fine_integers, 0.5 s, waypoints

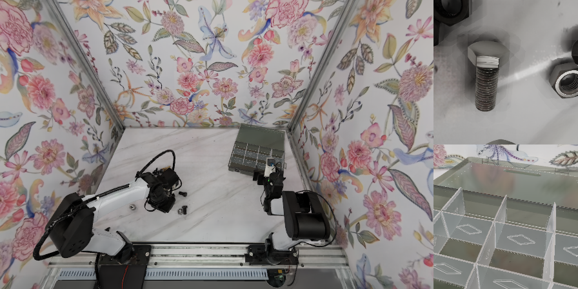R 370 -321 105, 95 -7 -30, -6 -100 4, 95. L 180 162 64, 1 -1 -100, -39 -92 1, 23. Camera -135 -69 899, 64 0 -77, 0 -100 0
37022,-32143,10526,24770,-324,18174,9460,18011,16210,6445,30669,-6293,217,2327

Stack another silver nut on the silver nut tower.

37032,-32144,10550,24763,-327,18185,9460,20242,32367,6321,30982,-5031,15,1634
